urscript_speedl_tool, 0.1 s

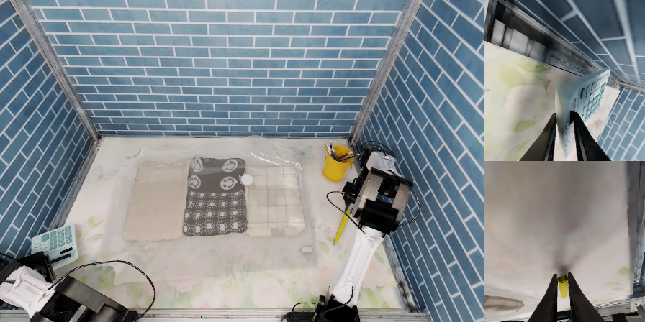R 399 862 512, -11 98 -16, 84 1 -54, 14. L -559 804 280, -29 81 50, -34 -58 74, 24. Camera 885, 1 76 65, 100 -1 0

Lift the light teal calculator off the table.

speedl(in_tool([0.001, -0.002, -0.004, -0.03, 0.01, -0.05]), a=5) # right
rq_move(171) # right
speedl(in_tool([-0.101, 0.207, 0.092, -0.16, 0.00, 0.57]), a=5) # left
rq_move(255) # left
